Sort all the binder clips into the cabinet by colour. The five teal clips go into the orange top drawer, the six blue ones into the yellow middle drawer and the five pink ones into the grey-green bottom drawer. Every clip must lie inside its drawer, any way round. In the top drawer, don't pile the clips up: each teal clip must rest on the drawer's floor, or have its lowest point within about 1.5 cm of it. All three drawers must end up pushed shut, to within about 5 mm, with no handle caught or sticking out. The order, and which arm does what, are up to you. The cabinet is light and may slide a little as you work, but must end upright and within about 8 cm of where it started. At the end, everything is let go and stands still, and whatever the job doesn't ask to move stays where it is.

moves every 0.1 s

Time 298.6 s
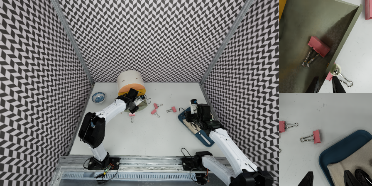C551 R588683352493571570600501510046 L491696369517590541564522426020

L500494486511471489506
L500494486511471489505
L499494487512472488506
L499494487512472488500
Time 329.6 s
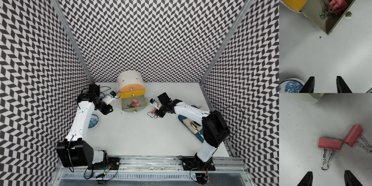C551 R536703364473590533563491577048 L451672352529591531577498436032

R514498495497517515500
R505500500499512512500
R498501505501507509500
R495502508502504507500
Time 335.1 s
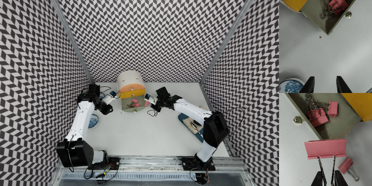C551 R521688370454581537540482590019 L451672352529591531577498436032

R465490511508481495490
R463487513508482496490
R459487514508482496490
R459489513508481496490
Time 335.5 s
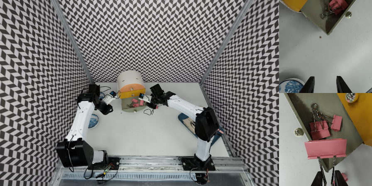C551 R510686376452581535525475593019 L451672352529591531577498436032

R458490514508481496490
R457493513507481495490
R460495511506482495490
R464494509505483495490
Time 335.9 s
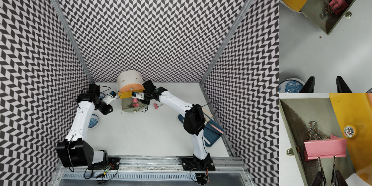C551 R497685383450580532509468594019 L451672352529591531577498436032

R471496504504485496490
R478500501503488496490
R483504498502491497490
R486506497501492498490
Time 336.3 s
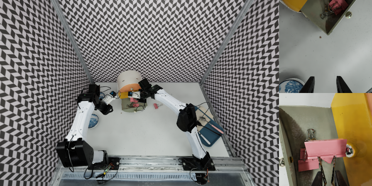C551 R492686385449581530501465594019 L451672352529591531577498436032

R487506497501493499490
R487503499502494499490
R486500499502495500490
R485499499503495500490
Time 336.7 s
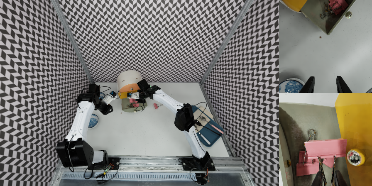C551 R490689386450582529497465594019 L451672352529591531577498436032

R486500499502495500490
R488499498502495500490
R490498498502496500490
R493497496502496500490
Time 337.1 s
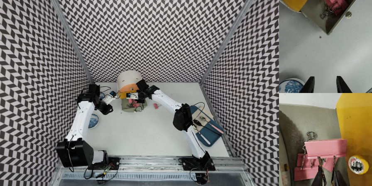C551 R488691387450582528495465594019 L451672352529591531577498436032

R493495496502497500490
R493495496502497501490
R493495496501497501490
R493495496502497501490
R493495496502497501490
R493495496501497501490
R493495496501497501490
R493495496502497501490
R493495496502497501490
R493495496502497501490
R493495496502497501490
R493495496502497501490
R494495497501497500490
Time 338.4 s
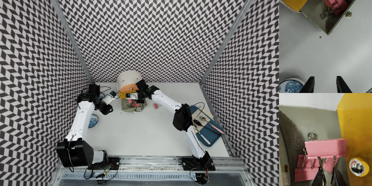C551 R487691386449581528494464593019 L451672352529591531577498436032

R496495498
R498495500
R499498501
hold
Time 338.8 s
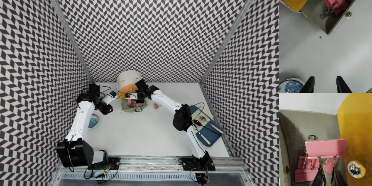C551 R486689386448581528493463593019 L451672352529591531577498436032

hold
hold
R495509501501499500490
R491518502502499501490
R488526505
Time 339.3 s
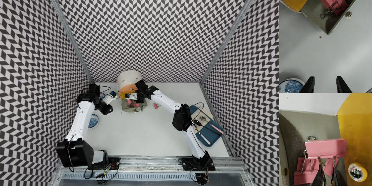C551 R485691386448580528492462592019 L451672352529591531577498436032

R486533506
R488528507
R492521507
R495509506502500500514
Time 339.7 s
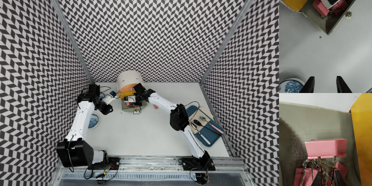C551 R482700386448581527491463593020 L451672352529591531577498436032

R497500505502500501514
R497497504502501501512
R498497504
R498497504
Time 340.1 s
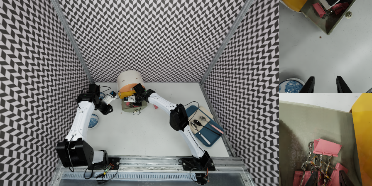C551 R482700387448581527491463593032 L451672352529591531577498436032

R498497504
R504482500
R511469496
R519457489502500502500
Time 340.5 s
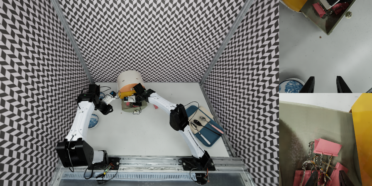C551 R483700386448581527491464593032 L451672352529591531577498436032

R526444484503500504500
R536448483503498507500
R540458486502496511500
R543475492501495511500
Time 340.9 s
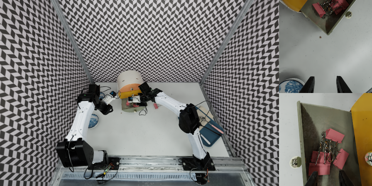C551 R493690378445580524489465593032 L451672352529591531577498436032

R545486501497495508500
R542487505495493505500
R542484505493491503500
R532484499494492501500
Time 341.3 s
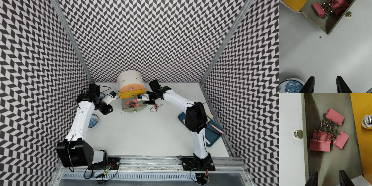C551 R507689382441579517487470595032 L451672352529591531577498436032

R532486498493492501505
R536496497490492499505
R542502497487491498500
R535507497488494498500
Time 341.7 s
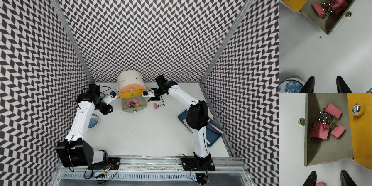C551 R514685384439579510482473595037 L451672352529591531577498436032

R539514496488494498500
R539516494488494499500
R541514497489493500500
R532511496491494500500
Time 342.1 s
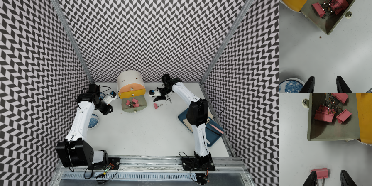C551 R528690387440580501477482596037 L451672352529591531577498436032

R534513498492495501500
R534515497492495502500
R538518499492495503500
R529515497493496502500
